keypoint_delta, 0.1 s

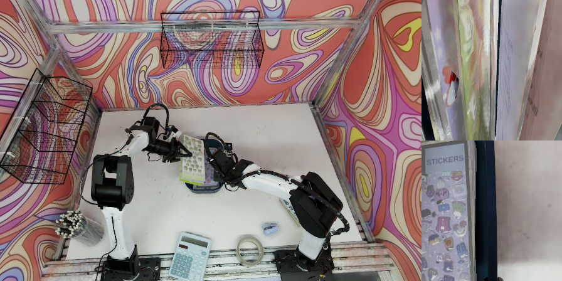R 53 871 422, -10 86 51, 99 11 0, 6. L -96 827 471, 86 51 -3, 51 -86 7, 21. Camera 937, 0 83 55, 100 0 0

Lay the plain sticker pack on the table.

R502505498511505494499503494 L492474499495507502518472507
